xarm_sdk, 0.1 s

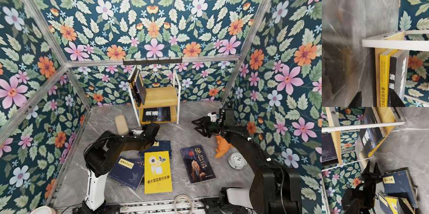R 351 -211 200, 56 66 -50, -33 -39 -86, 44. L 453 80 60, 86 14 -49, 50 -2 87, 35. Camera -99 0 821, 70 -3 -71, -6 -100 -2
right.set_servo_cartesian([351.0, -211.4, 199.9, -120.3, 0.0, -40.1])
right.set_gripper_position(402)
left.set_servo_cartesian([453.1, 79.5, 60.4, 119.7, -4.9, 96.7])
left.set_gripper_position(321)

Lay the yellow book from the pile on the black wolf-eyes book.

right.set_servo_cartesian([351.0, -211.6, 199.9, -120.3, 0.0, -40.1])
right.set_gripper_position(411)
left.set_servo_cartesian([444.0, 82.7, 109.8, 114.0, -1.0, 99.5])
left.set_gripper_position(329)
